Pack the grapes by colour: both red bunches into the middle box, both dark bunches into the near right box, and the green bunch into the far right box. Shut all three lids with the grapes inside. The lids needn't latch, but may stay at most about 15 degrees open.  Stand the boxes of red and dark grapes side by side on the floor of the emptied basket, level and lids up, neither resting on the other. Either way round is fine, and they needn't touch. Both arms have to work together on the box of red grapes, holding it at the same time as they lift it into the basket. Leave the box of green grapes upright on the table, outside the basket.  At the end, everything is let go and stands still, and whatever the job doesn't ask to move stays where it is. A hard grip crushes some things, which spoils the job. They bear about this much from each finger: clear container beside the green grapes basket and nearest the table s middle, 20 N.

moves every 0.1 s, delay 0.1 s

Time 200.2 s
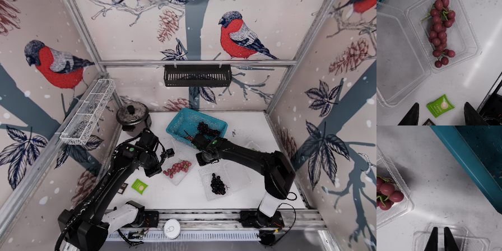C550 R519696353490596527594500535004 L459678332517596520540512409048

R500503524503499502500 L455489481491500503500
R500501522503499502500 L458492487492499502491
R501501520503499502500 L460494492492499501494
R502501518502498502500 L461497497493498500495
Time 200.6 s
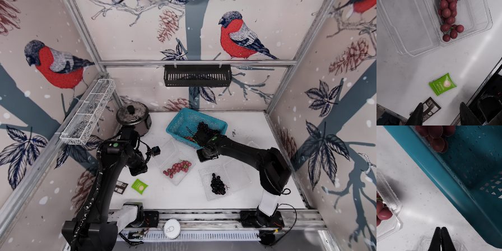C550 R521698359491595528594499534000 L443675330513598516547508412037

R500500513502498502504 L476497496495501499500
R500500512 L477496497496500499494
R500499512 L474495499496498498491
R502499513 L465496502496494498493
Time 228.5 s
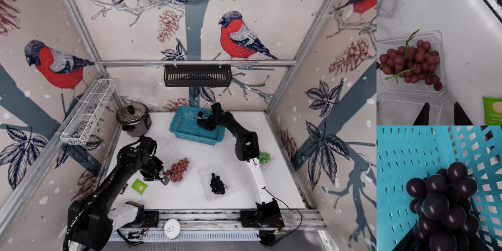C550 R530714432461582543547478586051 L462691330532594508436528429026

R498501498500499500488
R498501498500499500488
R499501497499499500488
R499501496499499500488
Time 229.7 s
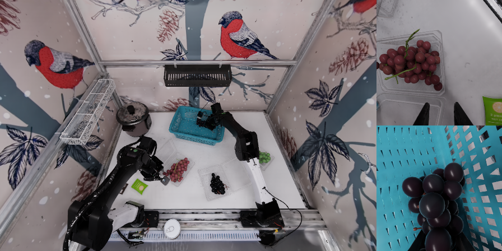C550 R530714433461581544546476586030 L462691330532594508436528429026

R500501496
R500501496
R500501496
R500501497
R500501497
R500500498
R500500498
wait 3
R497489494
R495478491
R493462487499502501500
R492446489501504501500
R493427492504508502500
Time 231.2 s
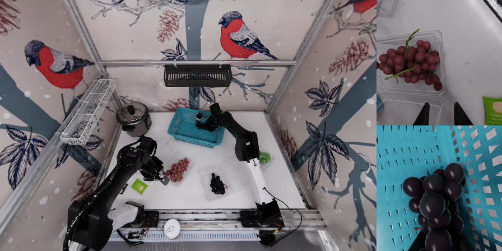C550 R528714426462585536545484588030 L462691330532594508436528429026

R495408496508512503500
R499394494511519503500
R504387489512525503500
R508399476511532502500
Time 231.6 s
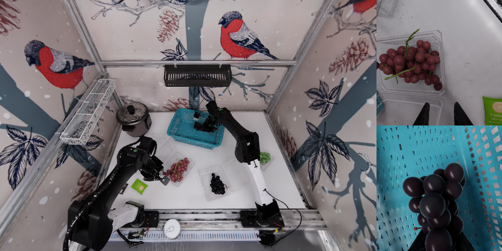C550 R524701415466589529552493585030 L462691330532594508436528429026

R511418465509537502500
R513444455508542501500
R512457454509546501500
R512464455512549501500
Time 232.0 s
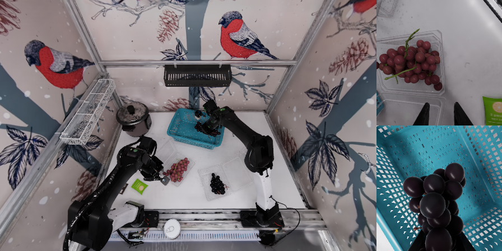C550 R524684392479593531574494567030 L462691330532594508436528429026

R510464458516550502500
R511467459519550503500
R511470458521550503500
R511475459522549503500
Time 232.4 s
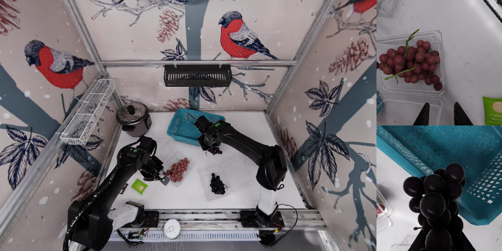C550 R524683366499594534593488536030 L462691330532594508436528429026

R511480459523547503500
R511486461524544502500
R511490461525542502500
R509492462527539502500
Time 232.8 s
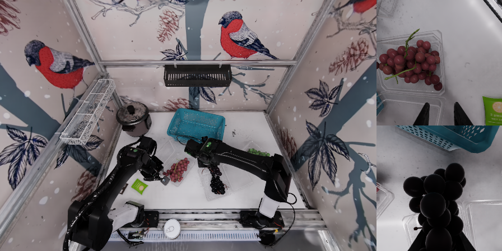C550 R525686340521590538598479496030 L462691330532594508436528429026

R507495462527536503500
R505492483523527504500
R503491504520519504500
R500489521517512504500
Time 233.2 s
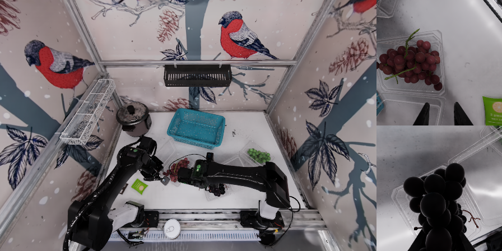C550 R527687324533585541593478472030 L462691330532594508436528429026

R498488524515507503500
R496489524513503502500
R495490524512502502500
R494490522511500502500
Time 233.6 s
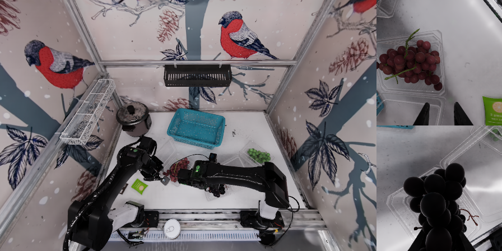C550 R528687325536583543591480463030 L462691330532594508436528429026

R492490517510499503500
R492492512508498502500
R495495508505499502500
R497497504503499501500
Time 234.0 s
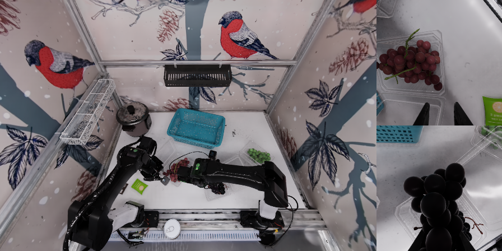C550 R527685329535580549591484461030 L462691330532594508436528429026

R499499502
hold
hold
hold
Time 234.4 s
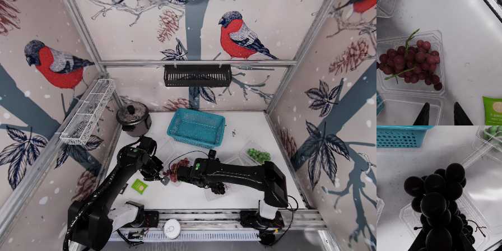C550 R527684330534579551591486461030 L462691330532594508436528429026

hold
R501515499
R502530499500499499500
R503530499
R502534499
R499534500499500500500
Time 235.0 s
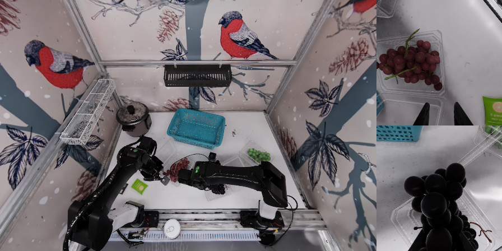C550 R528691329535579550591485461030 L462691330532594508436528429026

R501528500
R501527498496501500500
R501525496493501502500
R502522495492501501500
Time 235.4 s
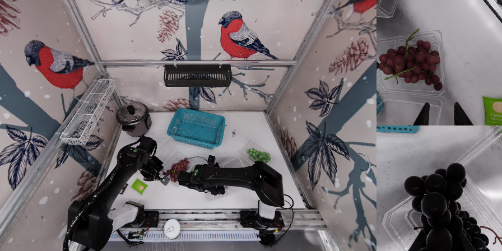C550 R528698330535579550591485461030 L462691330532594508436528429026

R503523492489501501500
R502522490487501502500
R503522489486501502500
R503518490488501501500
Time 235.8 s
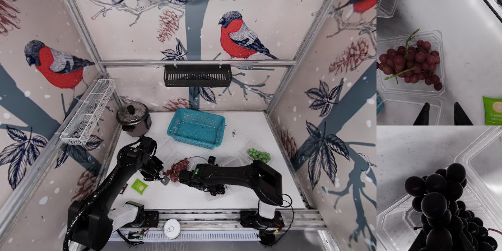C550 R528703330533583545590485460030 L462691330532594508436528429026

R503518489488500500500
R503519488487500500500
R504521487485501500500
R504523486485501500500
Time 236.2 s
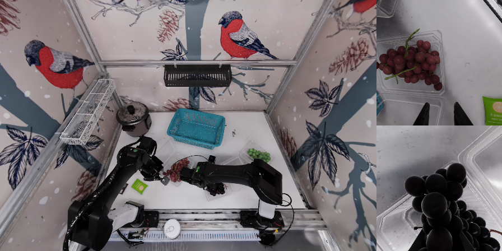C550 R528704331532585541591485460030 L462691330532594508436528429026

R504521486486501500500
R505520486487501499500
R506518486489501501524
R508516487490501504525
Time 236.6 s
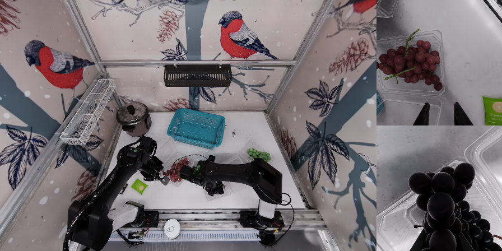C550 R527705330530588537591486461032 L462691330532594508436528429026

R507514488491501504515
R503508489493500504500
R499505489494500504500
R499505489494500503500
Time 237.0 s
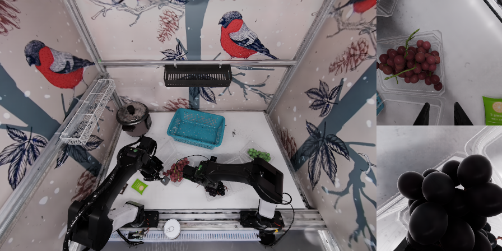C550 R529708330530589534590485460051 L462691330532594508436528429026

R499504489494500503500
R499504489494500503500
R499504490494500503500
R500504492495500502500
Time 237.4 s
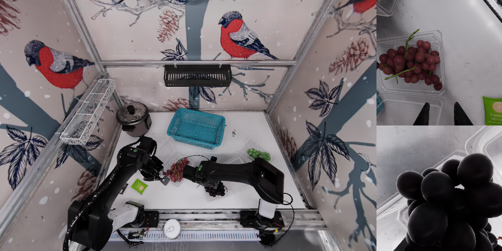C550 R529708329529590533591486460051 L462691330532594508436528429026

R500503494496500501500
R500503495
R501502497
R501502498
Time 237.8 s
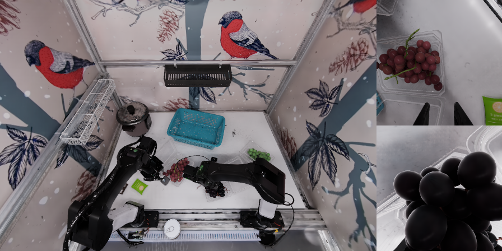C550 R529709328527591531591486461051 L462691330532594508436528429026

R501502499
R501501499
hold
hold
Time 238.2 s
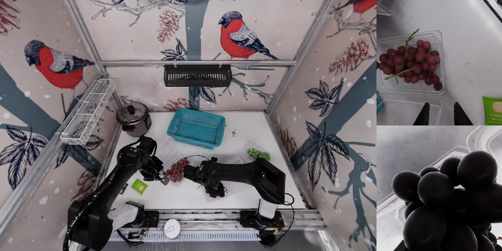C550 R529709328527591530591486460051 L462691330532594508436528429026

hold
R501501499500500499494
R501501499500500499494
R501500500500500499488
R500500501501500500488
R499499502501500500488
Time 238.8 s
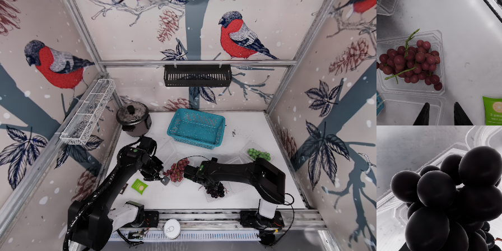C550 R530709327528592529591485461042 L462691330532594508436528429026

R499499502502500500488
R499499503502500500488
R498499503502500500488
R498499503502500500488
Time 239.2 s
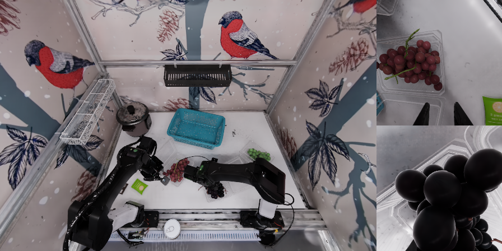C550 R530709327528592528591484461033 L462691330532594508436528429026

R498499504502500500488
R498499504502500500494
R498499504502500500494
R499499504502500500494
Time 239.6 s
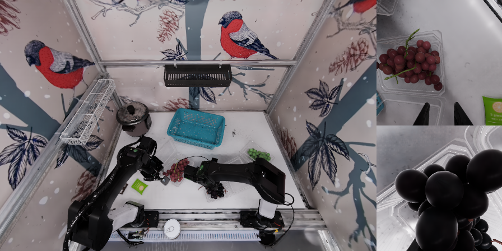C550 R530709327528592528591484461032 L462691330532594508436528429026

R498499504502500500504
R499495502
R499490500503499500500
R501490495502500500500
R502491491500500501500
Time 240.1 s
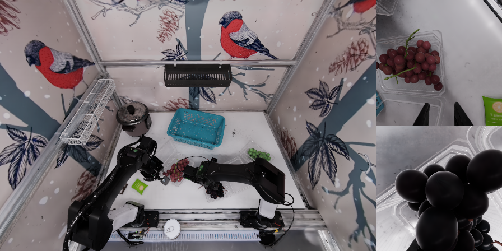C550 R529709327527592529591485461032 L462691330532594508436528429026

R504491490498501501500
R505493489492502503500
R505495488487503505500
R505497488482503507500
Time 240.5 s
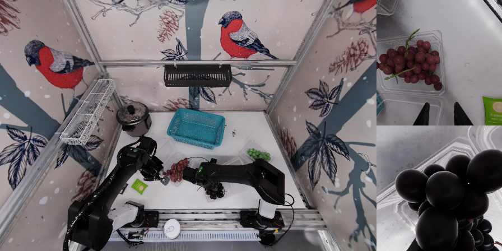C550 R529709326527592529591486461032 L462691330532594508436528429026

R504499489479503508500
R502500488477502509500
R500501487476501510500
R500500486480500508500
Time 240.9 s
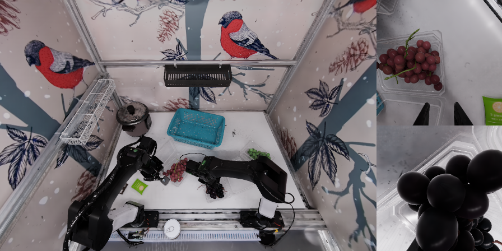C550 R529710327522597514590486458032 L462691330532594508436528429026

R501499486485499505500
R501499486489498503520
R502499487491498502520
R503499487492499501514
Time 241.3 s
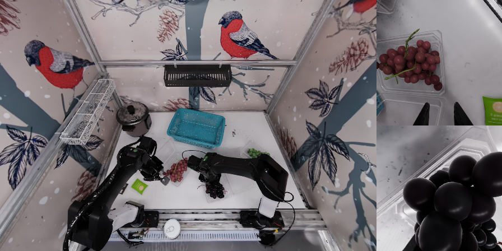C550 R529710326517598506590487459044 L462691330532594508436528429026

R504499489493499501500
R505499490494499500500
R504498491495500500500
R504498492496500500500
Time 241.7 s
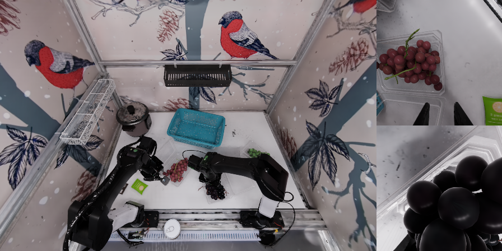C550 R529710325516599503591487461051 L462691330532594508436528429026

R504498495
R503498498
R502498501
R501499503
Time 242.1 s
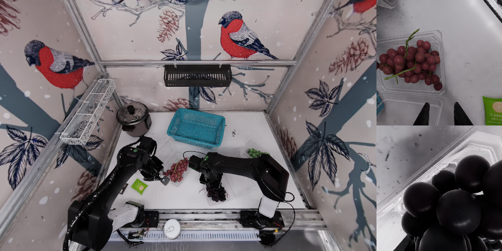C550 R529710323516599498591485461052 L462691330532594508436528429026

R500499504
R500499504
R500499504
R500499504
R499499504
R499499503
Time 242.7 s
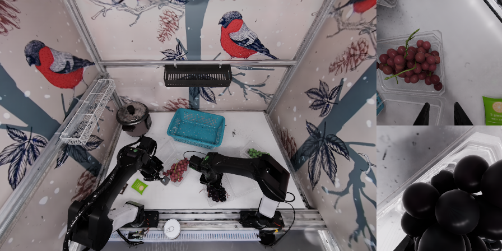C550 R530710323516599497591485461052 L462691330532594508436528429026

R499500503
R499500503
R499500503
R499500503
R498500502
R498500502
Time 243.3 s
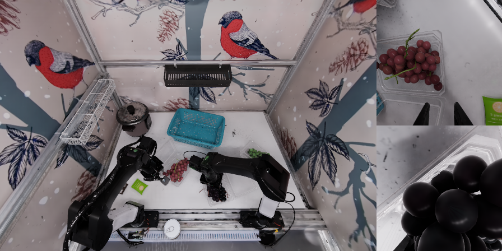C550 R530710323516599498591485461052 L462691330532594508436528429026

R498500501
R498500501
R496488501 L502504500499499500500
R495477501 L504508499499497501500
R493462501 L506512499498496501500
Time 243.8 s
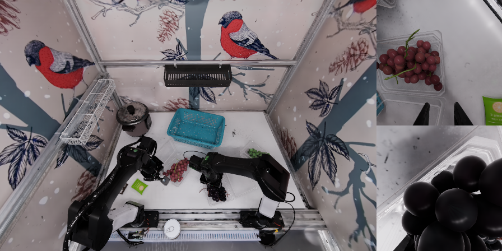C550 R530709323516599499591485461052 L463691330532594508436528429026

R493453499 L505515498497495501500
R498463496 L502514499498495501500
R499470495501501498500 L503514500498494502500
R498475495502503497500 L504516500498494502500
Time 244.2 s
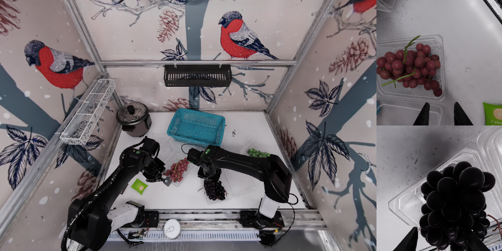C550 R526697326512599502591490460052 L464694329532595508437527427026

R486477500509505500494 L505518499497494502500
R477480506514508503494 L505519499497493502500
R474489508518510504488 L503515501497494502500
R471493512520511505490 L501511502498495502500
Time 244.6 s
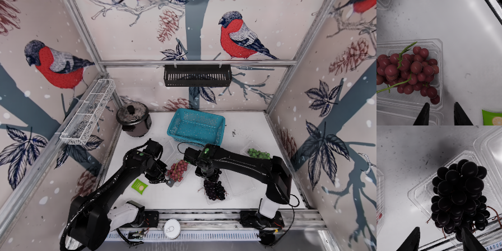C550 R522690327511599512590496457045 L466697328530595507440524424026

R467499516521512506489 L499508502499496501500
R463503519522512507494 L499507501
R464510519521512507492 L499507500
R467513517519511506494 L499506499
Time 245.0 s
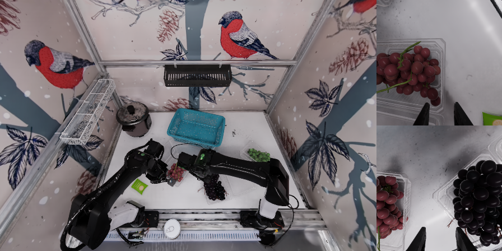C550 R513688330507595532586510450032 L467698329529595508442524422026

R471513515517509506500 L499505499
R480510511512507504500 L499504499
R483510509510506503494 L499502500
R485511507508505502494
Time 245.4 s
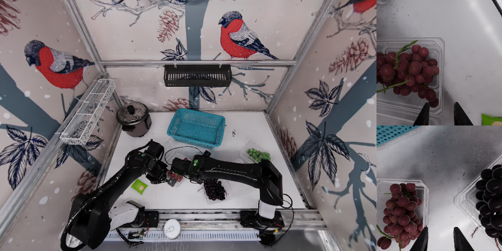C550 R507690333505589545581523446026 L466699328529596507442523422026

R485513506508504501500
R485513504507503501500
R486512504506503501500
R487512504506503501500
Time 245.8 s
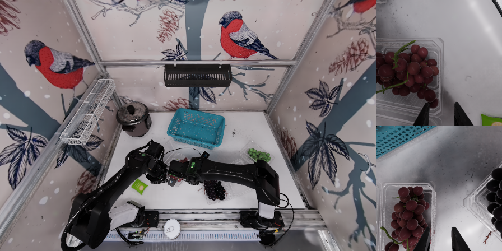C550 R504691335505585552579528445022 L466700328529596507442523422026

R487512504506503501500
R488511502505502501500
R491510501503502500500
R493509500
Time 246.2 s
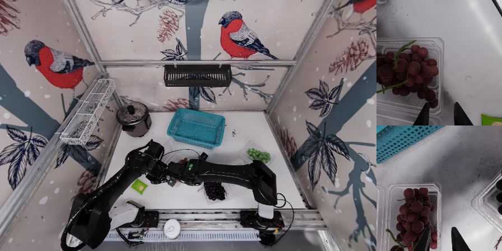C550 R502692336505583556577533445022 L466700328529596507442523422026

R494509499
R494509499
R494508499
R495507498
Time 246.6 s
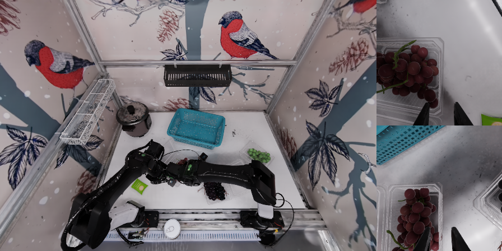C550 R501693336505582557576533445022 L466700328529596507442523422026

R497504499
hold
hold
hold
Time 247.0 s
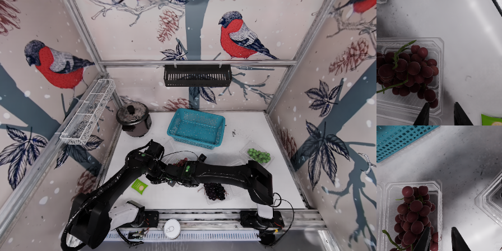C550 R500694336506582557577533445022 L466700328529596507442523422026

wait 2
R500511507 L503509500499501498494
R500520514 L506519499497502496494
R501521513 L506519498497502496500
R505524515 L507520497497501496500
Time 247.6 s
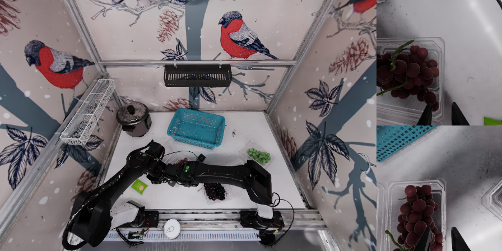C550 R499696337505582557576534445022 L467702329529596506442522422020

R505523514 L509516500499500496500
R504518511 L508513500499500496500
R504518510 L508514499499500496500
R504517509499498498500 L509513498499500497500
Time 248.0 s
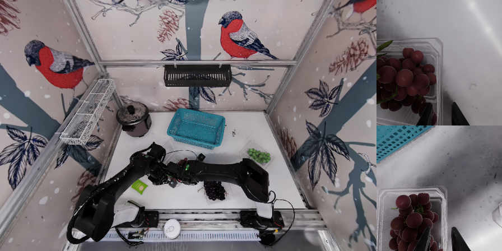C550 R499702341505582558575535444022 L468707329530595505441522422020

R504517508499498498500 L509514497498500497500
R505515506498498498500 L508510497498499497500
R506517505498498498500 L506508498499499497500
R507520505497499497500 L507507498499499497500
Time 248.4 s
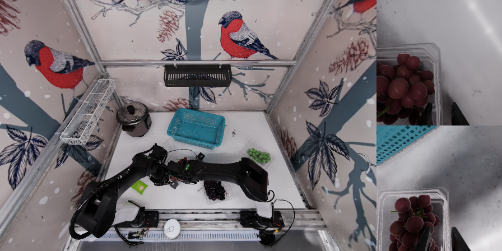C550 R498703344504580559576537446022 L469711329530595505441523423020

R508522505496499497500 L507508497498499498500
R509525505495499497500 L507509497497499498500
R510527504495499496500 L506508496497499498500
R510526501494499495500 L504506496498499498500
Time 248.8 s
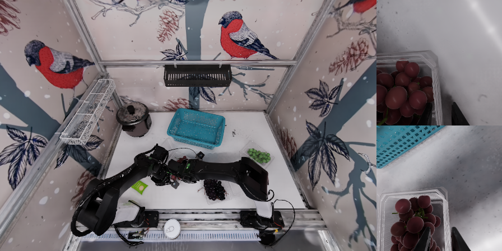C550 R498703346502579561575539447022 L470712330531595505441524423020

R511526498494499495500 L503504495498499498500
R511526497493499495485 L503503495497499498486
R511526497493499495485 L502503494497499498486
R510525497493499495493 L502503494497499499494
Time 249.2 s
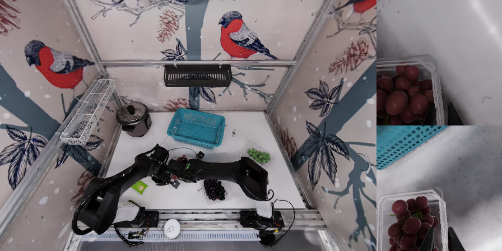C550 R498703346503578562575539447010 L471713331532595507442525422010

R508523497493499496500 L501504491497501499500
R508523497493499497500 L501504491497502499500
R508523497493499497500 L501504492498503499500
R508523497493499497500 L501504492497503499500
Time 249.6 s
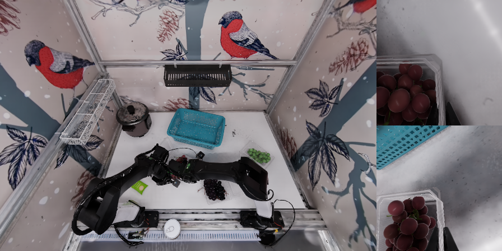C550 R499703346503579562576538447005 L471713331532595507445525420007

R507523497493499497500 L501503492497503499500
R507523497493499497500 L501503492497503500500
R508523497493499497500 L501503492498503500500
R508523497493499497500 L501503492498503499500
R508523497493500497500 L501503492498503499500
R507523497493500497500 L501503492497503500500
R508523497493500497500 L501503492497503500500
R507523497493500497500 L501503492497503500500
R508523497493500497500 L501503492497503500500
R508523497493500497500 L501503492497503500500
R500500500500500500500 L500500500500500500500
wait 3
R500498499499500500508 L500500500500500500513
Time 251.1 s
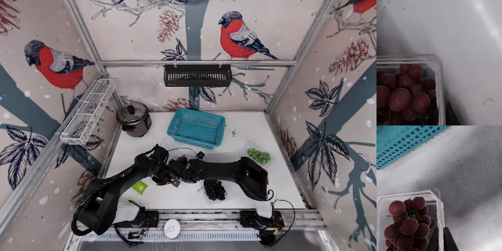C550 R499703347503578562576538447004 L471713331532594508445525421007

R500495499499500500508 L500500499500500500513
R500493498499500500505 L500499501500499500509
R500489497500500501512 L499496507502497501500
R498486497500500501512 L499496508502497501500
